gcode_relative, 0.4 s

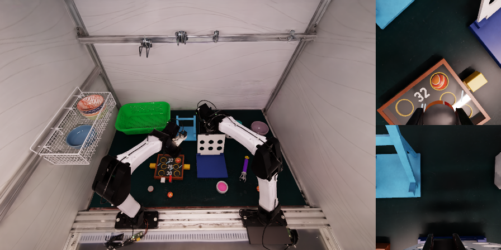R 423 -58 178, 50 -1 -87, -3 -100 0, 20. L 311 122 122, 26 -23 -94, -65 -76 0, 31. Camera -129 57 874, 65 0 -76, -1 -100 -1

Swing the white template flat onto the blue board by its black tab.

T1 G91 G1 X-44.4 Y-0.1 Z10.2 A0.4 B-0.4 C-1.3 S18.3
T2 G91 G1 X0.0 Y0.0 Z0.0 A0.0 B0.0 C0.0 S27.4
